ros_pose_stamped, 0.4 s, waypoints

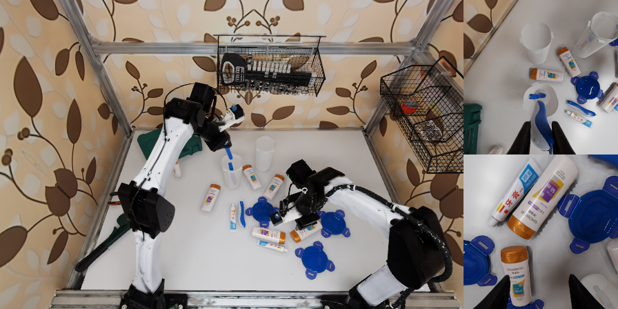R 249 -137 82, 0 18 -98, 91 40 7, 63. L 433 87 264, 28 -49 -82, -87 -50 0, 22. Camera -119 61 887, 63 1 -78, 0 -100 -1
right_pose: {position: {x: 0.2486, y: -0.1366, z: 0.0825}, orientation: {x: -0.543, y: -0.835, z: -0.076, w: 0.050}}
right_gripper: {position: 0.0626}
left_pose: {position: {x: 0.4328, y: 0.0867, z: 0.2637}, orientation: {x: 0.826, y: -0.480, z: 0.258, w: 0.147}}
left_gripper: {position: 0.0219}

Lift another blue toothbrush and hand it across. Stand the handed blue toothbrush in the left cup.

right_pose: {position: {x: 0.2300, y: -0.1679, z: 0.0690}, orientation: {x: -0.522, y: -0.853, z: 0.005, w: -0.022}}
right_gripper: {position: 0.0636}
left_pose: {position: {x: 0.4342, y: 0.0878, z: 0.2623}, orientation: {x: 0.828, y: -0.476, z: 0.256, w: 0.146}}
left_gripper: {position: 0.0150}
